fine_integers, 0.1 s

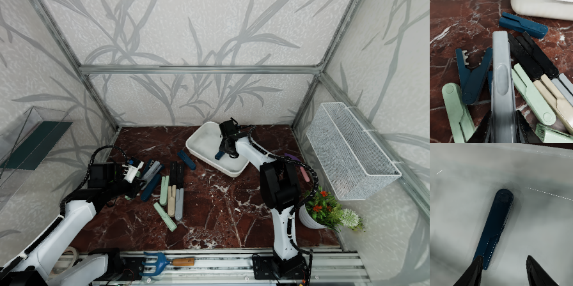R 502 -136 84, 51 3 -86, -29 -93 -21, 45. L 299 254 119, 60 -33 -73, -44 -90 4, 26. Camera -47 -60 795, 64 0 -77, -1 -100 0
50222,-13645,8354,-28663,5103,-7851,4548,29877,25352,11866,26789,-6046,10405,2582

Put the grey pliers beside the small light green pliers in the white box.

47219,-13847,10918,-28907,952,-7741,4584,36010,21509,14927,26739,-5712,10434,2020
